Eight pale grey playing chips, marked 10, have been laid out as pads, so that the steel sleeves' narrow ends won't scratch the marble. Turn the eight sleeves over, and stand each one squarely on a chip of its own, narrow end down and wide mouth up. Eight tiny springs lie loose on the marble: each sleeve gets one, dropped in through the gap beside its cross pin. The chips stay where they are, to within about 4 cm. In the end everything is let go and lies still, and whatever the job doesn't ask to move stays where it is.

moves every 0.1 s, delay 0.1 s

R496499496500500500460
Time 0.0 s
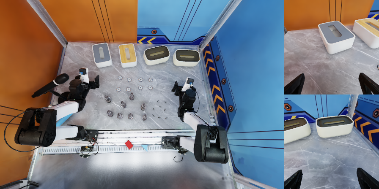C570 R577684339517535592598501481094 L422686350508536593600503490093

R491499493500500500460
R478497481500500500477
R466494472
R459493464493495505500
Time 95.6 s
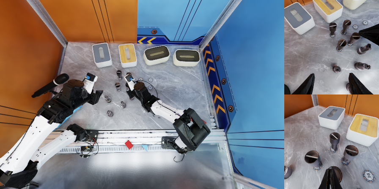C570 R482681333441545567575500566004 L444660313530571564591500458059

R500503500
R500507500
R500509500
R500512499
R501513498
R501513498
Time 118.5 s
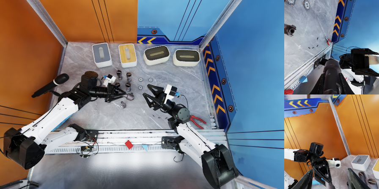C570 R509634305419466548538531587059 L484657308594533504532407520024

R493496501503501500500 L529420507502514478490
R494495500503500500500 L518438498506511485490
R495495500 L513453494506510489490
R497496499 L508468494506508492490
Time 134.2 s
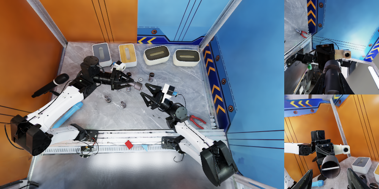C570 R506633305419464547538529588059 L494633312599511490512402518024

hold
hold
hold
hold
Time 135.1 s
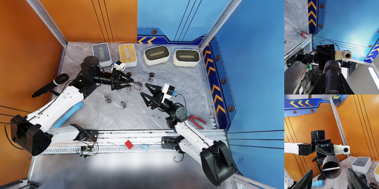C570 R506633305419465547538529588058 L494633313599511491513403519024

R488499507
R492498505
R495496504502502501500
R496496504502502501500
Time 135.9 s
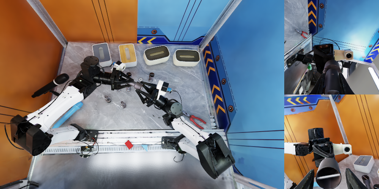C570 R500634309418467546537531588054 L494633313599511491513403519024

R498494501504502501500
R500494500504502501500
R501496499503502501500
R501495499503502501500
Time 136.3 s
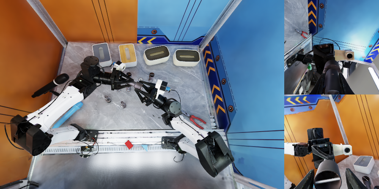C570 R499634310418467546537531588054 L494633313599511491513403519024

R501495499503502501500
R501495499503502501500
R501496499502501501500
R501497499
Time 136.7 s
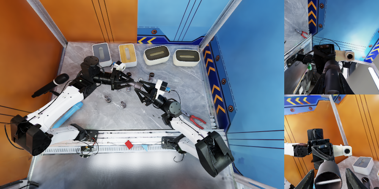C570 R499633310419466547538529588054 L494633313599511491513403519024

R501498499
hold
hold
R500500499500500500470
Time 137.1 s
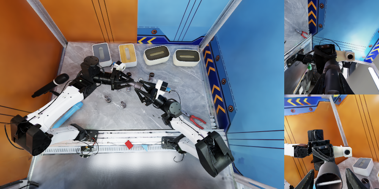C570 R499633310419465547538529588054 L494633313599511491513403519024

R500500499500500500470
R500500499500500500484
R501500500500500500489
R501500500500500500489
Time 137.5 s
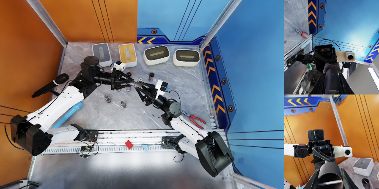C570 R499633309419465547538529588036 L494633313599511491513403519024

R501500500500500500489
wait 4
L500500500500500499538
L499500500500500499538
R501499498 L499502500499500500526
R502494497503500502490 L499509501496499502500
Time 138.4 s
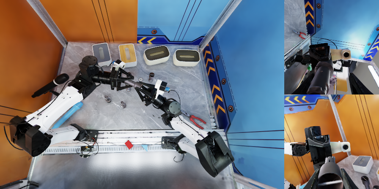C570 R499634310418467548539530587036 L494631312599509491510402515061

R502494496503500502490 L499511502496499503500
R503494496503500502490 L499511502496499503500
R507494495503500502490 L495511503496499503500
R510494494 L490510505496499502500
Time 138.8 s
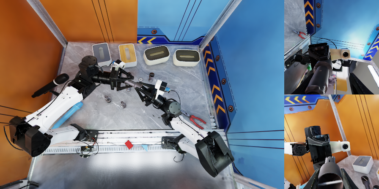C570 R499634310418467547538530587036 L493631312599509491510402515061

R524499493 L474508507498499503500
R536504493 L460506507499499503500
R533516507496504494490 L459521500507496510500
R521525519491506486490 L465535492515494516500
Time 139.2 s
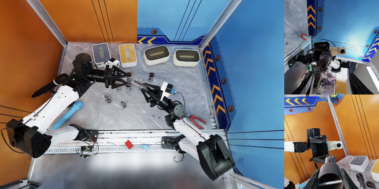C570 R508636310420467550542530586036 L485631316599510495511402516061

R506530530486507479490 L480552484520495523500
R498539538482509473490 L487564485522494528500
R494542545480510469490 L493571488522496532500
R495545547479511467490 L495576489521498535500
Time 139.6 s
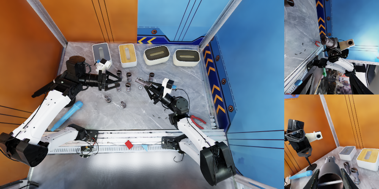C570 R511644317420487558553530579036 L478637312597526505526404494061

R496548548479510465490 L495575490521501536500
R496553547477509463490 L493573491521503537500
R495555542477505462490 L491569491521506538500
R496553538477503463490 L490566492521507538500
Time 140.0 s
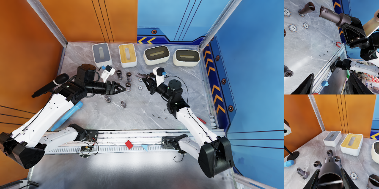C570 R509654333428523566569523568036 L480652309586550512551419472061

R497550534477500464490 L488566493520510539500
R498548531477498464490 L488565494519511539500
R498548527476495465490 L486565495517513540500
R498548524475493466490 L486561495517515539500
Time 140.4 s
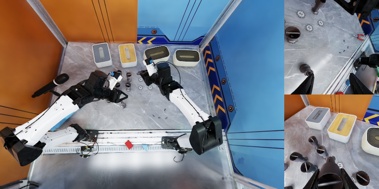C570 R507667347444558559577511563036 L481664306569571517568446450061

R500551518474491467490 L485556496516516538500
R502553511473490468490 L484551497516517537500
R504550499473490472490 L484543499514516534500
R506546488474490475490 L484536500512515530500
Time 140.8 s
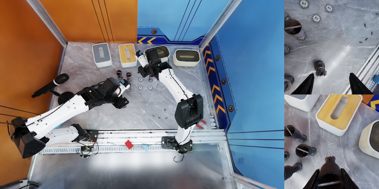C570 R504679360462582543575499567036 L481677303548586519570476432061

R507536480478491481490 L485529501508512525500
R507527477482493486490 L485524500506509520500
R506518477486495491490 L486519499503506516500
R504511481489496494490 L486516497501503512500
